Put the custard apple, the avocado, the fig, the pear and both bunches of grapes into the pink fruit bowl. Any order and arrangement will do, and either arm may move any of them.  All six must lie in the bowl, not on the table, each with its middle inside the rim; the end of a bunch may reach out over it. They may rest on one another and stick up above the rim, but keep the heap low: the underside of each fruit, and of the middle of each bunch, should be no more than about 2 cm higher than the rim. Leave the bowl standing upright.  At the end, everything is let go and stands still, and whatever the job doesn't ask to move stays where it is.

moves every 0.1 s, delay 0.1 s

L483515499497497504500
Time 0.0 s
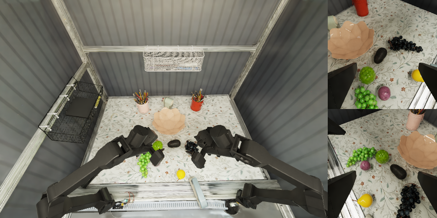C551 R529652319437565543557500582086 L491652322555569547563503423087

L446549492488491513500
L419574480481486519500
L430563477483488516500
L469529486492494507500
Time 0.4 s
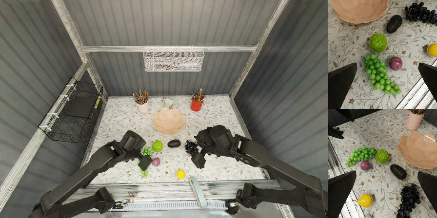C551 R529652319437565543557500582086 L469671318535584541573503431087

L494506497
hold
hold
hold
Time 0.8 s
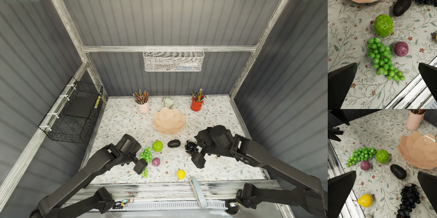C551 R529652319437565543557500582086 L465675316531587538575503434087

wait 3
R497501502
R492504505500499497500
R483510510500497494500
R475514515500496492500
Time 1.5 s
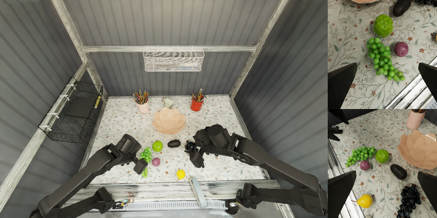C551 R527654320439567542556499583086 L465675316531587538575503434087

R468521519500495490500
R463527522500495489500
R461535523500494487500
R461542523500493486500
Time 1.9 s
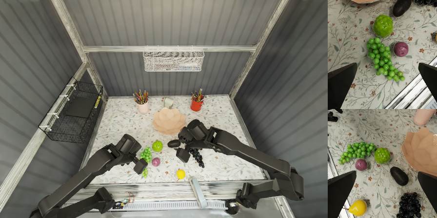C551 R516662326444574538550494586086 L465675316531587538575503434087

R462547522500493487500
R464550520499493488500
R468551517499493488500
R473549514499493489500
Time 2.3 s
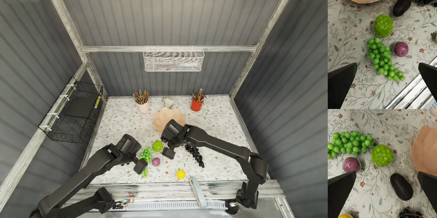C551 R500684336457585531538486591086 L465675316531587538575503434087

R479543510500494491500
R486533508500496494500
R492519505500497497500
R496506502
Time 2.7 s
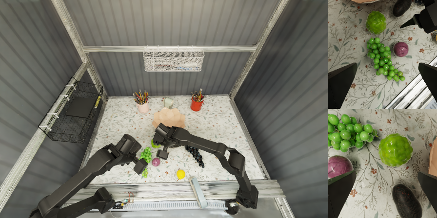C551 R493700339465590527529483594086 L465675316531587538575503434087

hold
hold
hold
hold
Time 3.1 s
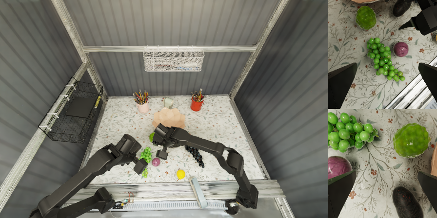C551 R492701340465590526528483594086 L465675316531587538575503434087

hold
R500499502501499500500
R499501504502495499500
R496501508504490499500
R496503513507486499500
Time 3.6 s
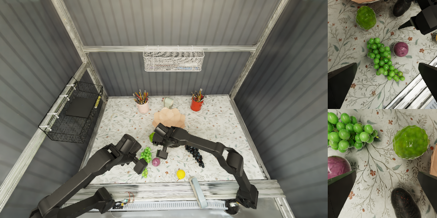C551 R492701340465590526526482595086 L465675316531587538575503434087

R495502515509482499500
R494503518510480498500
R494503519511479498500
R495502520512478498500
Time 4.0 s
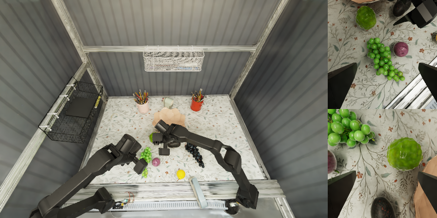C551 R490702347459587526499471596086 L465675316531587538575503434087

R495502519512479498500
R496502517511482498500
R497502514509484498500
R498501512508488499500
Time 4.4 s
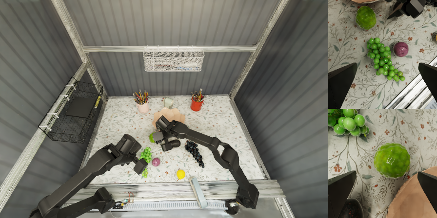C551 R488704354453584526472458586086 L465675316531587538575503434087

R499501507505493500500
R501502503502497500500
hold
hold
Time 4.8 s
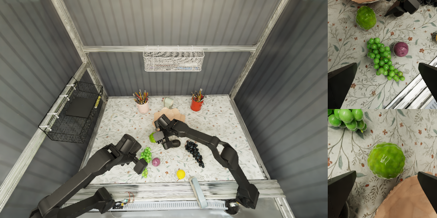C551 R488704356450583526465453581086 L465675316531587538575503434087

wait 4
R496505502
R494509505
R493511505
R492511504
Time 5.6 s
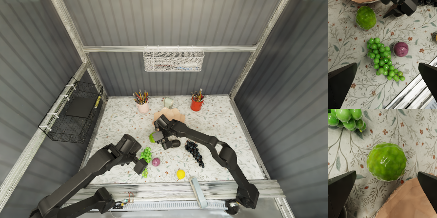C551 R487706357450583526465454581086 L465675316531587538575503434087

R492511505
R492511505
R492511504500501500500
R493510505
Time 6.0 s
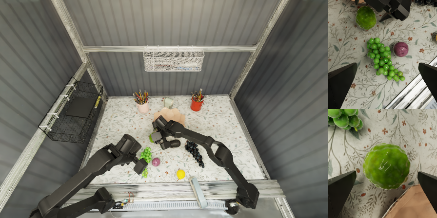C551 R484710359450583526464454581086 L465675316531587538575503434087

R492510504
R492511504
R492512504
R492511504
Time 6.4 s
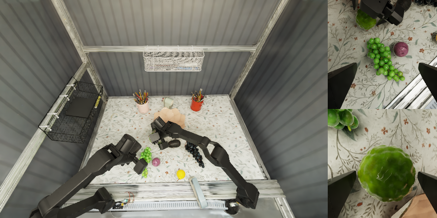C551 R481715360451583526465454581086 L465675316531587538575503433087

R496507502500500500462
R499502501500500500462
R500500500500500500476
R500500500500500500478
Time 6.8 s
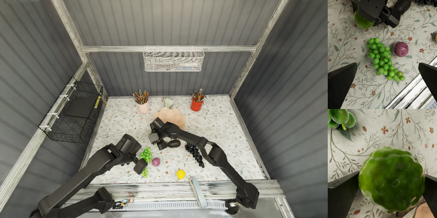C551 R480718361451583526465454581070 L465675316531587538575503433087

R500500501500500500479
R500500501500500500479
R499492499
R497485496
R499467498499503503490
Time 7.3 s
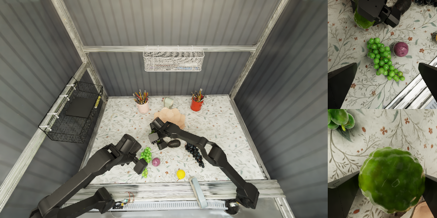C551 R479717361451583526464454581070 L465675316531587538575503433087

R501453500499506507490
R511447511498510511490
R518448518498512514490
R524456525498512514490
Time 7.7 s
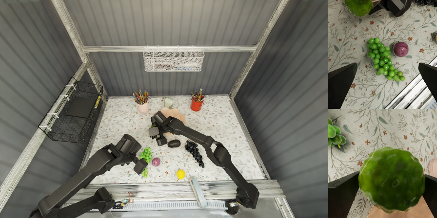C551 R481698363445578530478452585070 L465675316531587538575503433087

R525462528498511513490
R520474522498507509490
R513484514498504505490
R506494506
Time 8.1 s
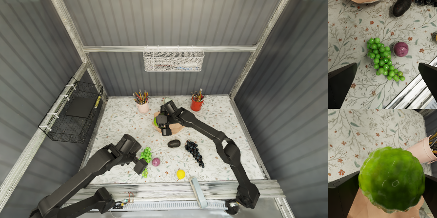C551 R489685373438570537498452588070 L465675316531587538575503433087

R501498502
hold
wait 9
L502499500500502500500
L505500500500505502500
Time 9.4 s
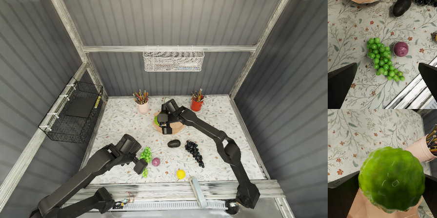C551 R490684374438569537498452588070 L465675316531587538575503433087

L510500501500509504500
L516500502500514505500
L521501502499519507500
L526502501499523508500
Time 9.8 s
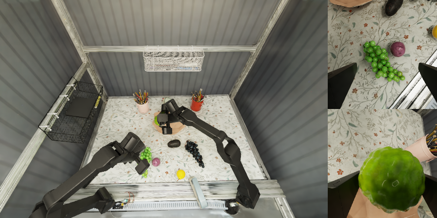C551 R490684374438569537498452588070 L469676316531589533563506423087

L530504500499526508500
L534506500499529508500
L537509499499532508500
L538512497499533508500
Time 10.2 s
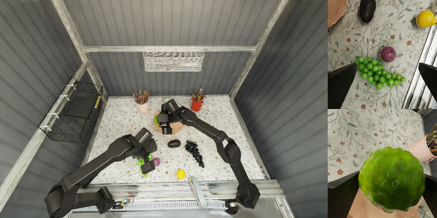C551 R490684374438570537498452588070 L482678316531593519529510405087

L540515496499534507500
L540518494499534506500
L539521492498534505500
L538522490498534504500
